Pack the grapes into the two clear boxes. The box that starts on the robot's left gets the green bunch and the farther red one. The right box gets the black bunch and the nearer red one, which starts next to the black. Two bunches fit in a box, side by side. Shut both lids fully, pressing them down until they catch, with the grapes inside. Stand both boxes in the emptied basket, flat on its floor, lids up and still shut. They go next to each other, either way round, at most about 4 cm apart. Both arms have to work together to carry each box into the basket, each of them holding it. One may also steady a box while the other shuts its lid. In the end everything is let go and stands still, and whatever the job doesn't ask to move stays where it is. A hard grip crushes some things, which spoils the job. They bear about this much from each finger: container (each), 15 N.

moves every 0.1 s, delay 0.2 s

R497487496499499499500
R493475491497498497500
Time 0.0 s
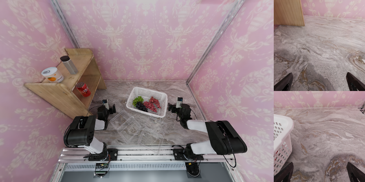C550 R584681360498542591600506500096 L432689361494538592600498507095

R485467482495496494495
R478466477494495491495
R478477470490495488493
R480491465486496486492
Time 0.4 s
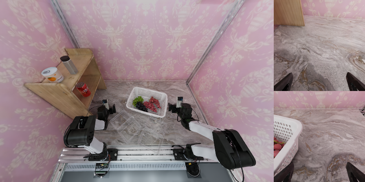C550 R579671356494543590600504505091 L432689361494538592600498507095

R483494463484497485492
R484493463485497485494
R485493463486497484492
R485495461487497484492
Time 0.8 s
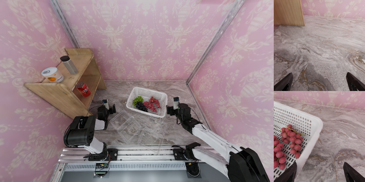C550 R570667347491552585599495514082 L432689361494538592600498507095

R487497463488498485495
R488498463488498486492
R488498463489498487492
R488497465490498488495
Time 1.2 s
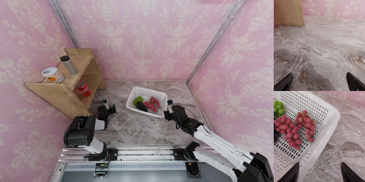C550 R561666335491564576595483526073 L432689361494538592600498507095

R488500465490498488492
R488503466490498488495
R488503467491498488500
R487502467491497489493
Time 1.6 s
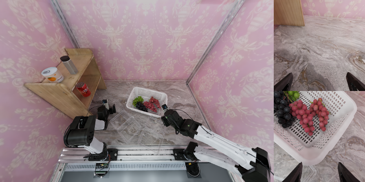C550 R553667323491573567590477537063 L432689361494538592600498507095

R486501468492497489495
R486501469492496490495
R485502468492496490493
R485502468492495491495
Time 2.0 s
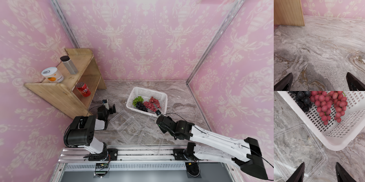C550 R545669312493581558583472549056 L432689361494538592600498507095

R483502468492494492500
R482502467491493492495
R481503465490493493495
R480503466489492493500
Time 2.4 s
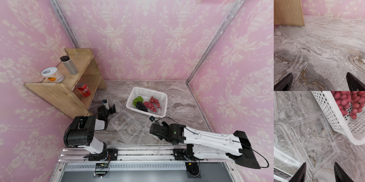C550 R537671300495587549574470560049 L432689361494538592600498507095

R480504465489492493500
R479504464489491493500
R480504464489491493500
R481503465489490494500
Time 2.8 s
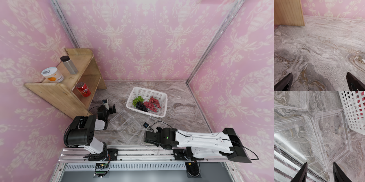C550 R528673289496592539565473571046 L432689361494538592600498507095

R484502469490491494500
R486502472491492495500
R489501476493493495500
R493500482494494495500
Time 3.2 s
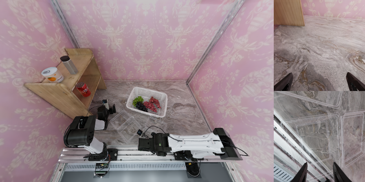C550 R521675280496596529556478580046 L432689361494538592600498507095

R495499485495495495500
R497499488496495496500
R498499489497495496500
R498499489498495496500
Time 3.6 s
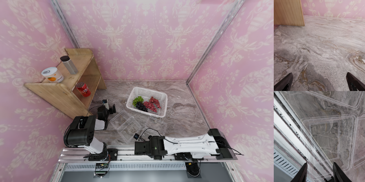C550 R518676275496597524553482583046 L432689361494538592600498507095

R497499490498496496500
R497499491498496496500
R498499492498496496500
R500498494498496496500
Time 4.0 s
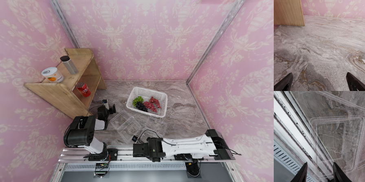C550 R516676272497598521550483585046 L432689361494538592600498507095

R502497496499497497500
R503497497500498497500
R503497498500498497500
R503497498500498497500
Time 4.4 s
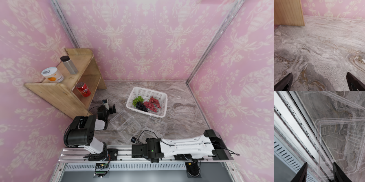C550 R515677271496598519549485586046 L432689361494538592600498507095

R503497498500498497500
R503498499500498497500
R503499499
R502500500
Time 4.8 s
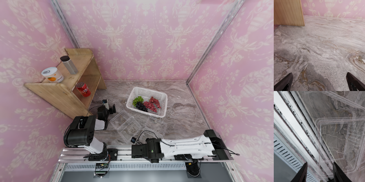C550 R515676271497598519548485587046 L432689361494538592600498507095

hold
hold
hold
hold
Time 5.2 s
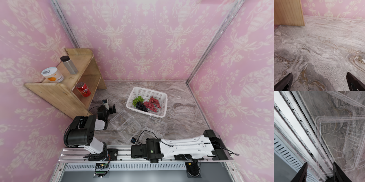C550 R515676271499598519546483587046 L432689361494538592600498507095

R501506501502499505500
R502512501504498508500
R505525502506497511495
R502529505507497514495
R495529507506498514492
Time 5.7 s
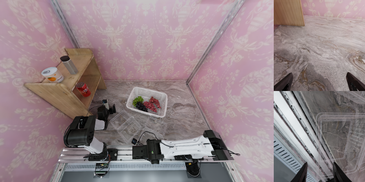C550 R518680270499598519545483588045 L432689361494538592600498507095

R488527507505500512492
R484514505504500511492
R487506505503500509492
R492503505503500506492
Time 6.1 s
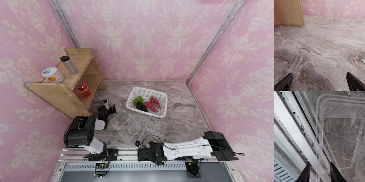C550 R519690270491597522544484588033 L432689361494538592600498507095

R497503505503501503492
R499502505503501502492
R501502505503501501493
R501502504503501501500
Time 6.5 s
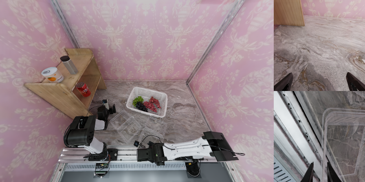C550 R517690270487597522544485589023 L432689361494538592600498507095

R501501503
hold
hold
hold
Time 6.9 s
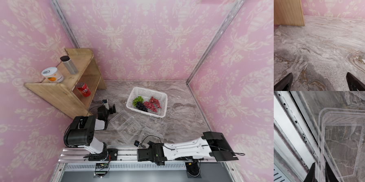C550 R518691271487596525544483588019 L432689361494538592600498507095

R500500500499500500495
R501500500499500500495
R501500499499500500493
R500500499499500500494
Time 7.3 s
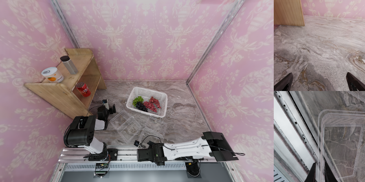C550 R517691271487596525545483588014 L432689361494538592600498507095

R500499499499500500495
hold
hold
hold
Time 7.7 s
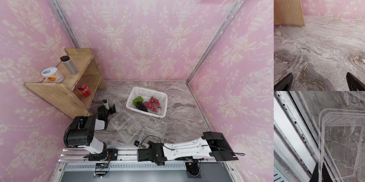C550 R518691271487596525544483588005 L432689361494538592600498507095

hold
R497499499499505500500
R493499498499509500500
R489499498500515500500
R487501497500519500500
R489502500500522499500
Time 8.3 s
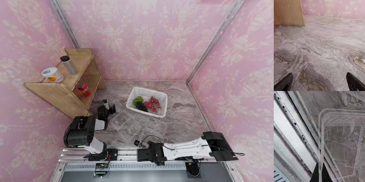C550 R517691271487596525548484586005 L432689361494538592600498507095

R493502503501524498500
R497502510501525498500
R502503515502526498500
R510503523502526497500
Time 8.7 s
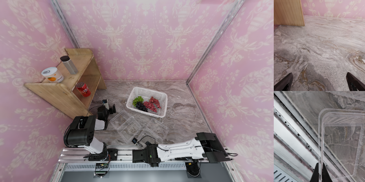C550 R512690270491596526564486575005 L432689361494538592600498507095

R515503531502526497500
R522503537502524497500
R527503539502521497500
R524503529502515497500
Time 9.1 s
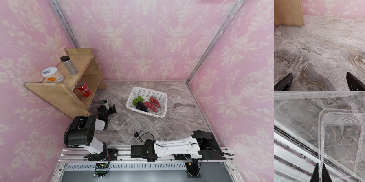C550 R512690277497596527580487558005 L432689361494538592600498507095

R528501527502512497500
R530500527502511498500
R528500524501509498500
R530500524501508499500
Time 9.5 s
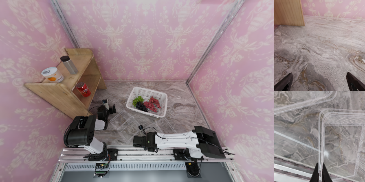C550 R519691287503596528588485544005 L432689361494538592600498507095

R532500523501506499500
R528499519501505499500
R531499517501505499500
R534500513501505499500
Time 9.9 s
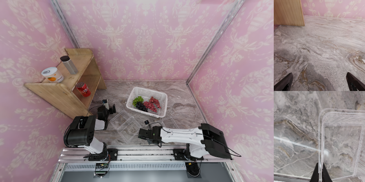C550 R530691295507596527593484532005 L432689361494538592600498507095

R531500510501504499500
R531499502501505499500
R529500493501505499500
R524500493500504499515
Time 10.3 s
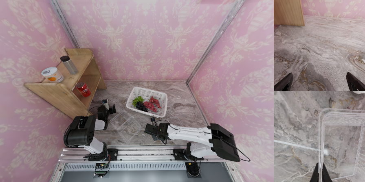C550 R538691298508596527595484527005 L432689361494538592600498507095

R515499497500503499515
R507496500500502498519
R506494500500502498511
R505481501500502498506
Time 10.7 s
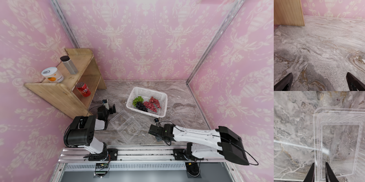C550 R544690296508596527595485526022 L432689361494538592600498507095

R503467503
R498454517499498500508
R497449529498494499508
R498461536495490497516
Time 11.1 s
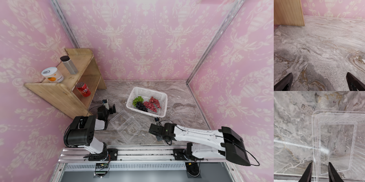C550 R543685297508596527596485525031 L432689361494538592600498507095

R498475535493486495512
R497488533492484493506
R495492533491483494512
R492490536492482497512
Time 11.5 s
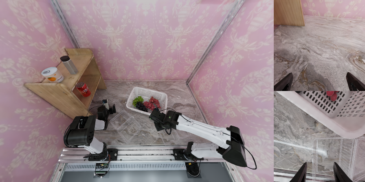C550 R541671311505597525595487530048 L432689361494538592600498507095

R490489537493482498506
R489491537493482499511
R489492537493482499511
R490493536492483499506
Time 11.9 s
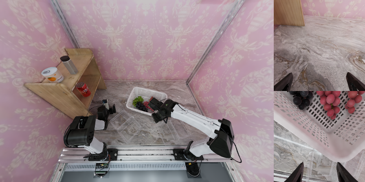C550 R538667323503598521591489541061 L432689361494538592600498507095

R490495537492483499508
R490498537492483499508
R490501536492483499500
R491506534492484499500
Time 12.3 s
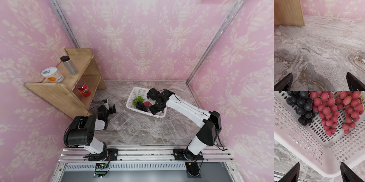C550 R534664336499598517584492553075 L432689361494538592600498507095

R492510530492485500500
R494512524493487500500
R496512519493488500500
R496510513494491500500
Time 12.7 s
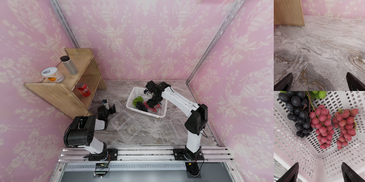C550 R531664350496599513576494565077 L432689361494538592600498507095

R496510511495492500500
R497510509495494500500
R498511509495494500500
R498511509495495500500
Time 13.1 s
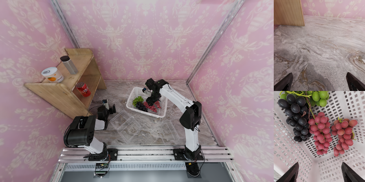C550 R530665355495599510571496570077 L432689361494538592600498507095

R499511508496496499500
R498511507496496499500
R498511507496496500500
R499510505496497500500
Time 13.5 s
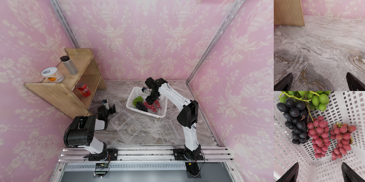C550 R529666358494599509569497572077 L432689361494538592600498507095

R501509502496498500500
R501508500496499500500
R500508500496499500500
R500508500496499500500
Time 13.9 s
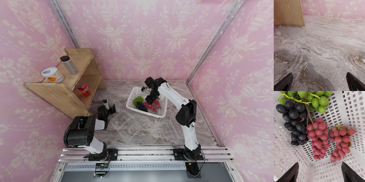C550 R529667359494599509568498574077 L432689361494538592600498507095

R500508501497499500500
R500508500497499499500
R500505500
R500502500
